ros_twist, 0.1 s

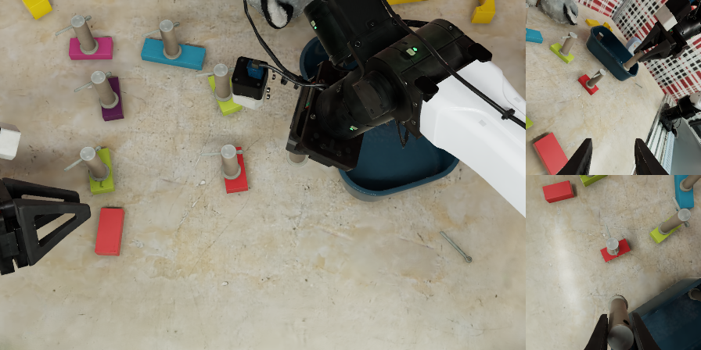R 312 -38 158, 11 43 -90, 97 -25 0, 20. L 227 209 164, 37 -87 -34, -59 -50 63, 37. Camera -2 0 853, 36 0 -93, 0 -100 0

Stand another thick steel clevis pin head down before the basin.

right_twist: {linear: {x: -0.134, y: 0.101, z: -0.078}, angular: {x: 0.03, y: -0.02, z: 0.96}}
right_gripper: {position: 0.000}
left_twist: {linear: {x: 0.000, y: 0.000, z: 0.000}, angular: {x: 0.00, y: 0.00, z: 0.00}}
left_gripper: {position: 0.038}
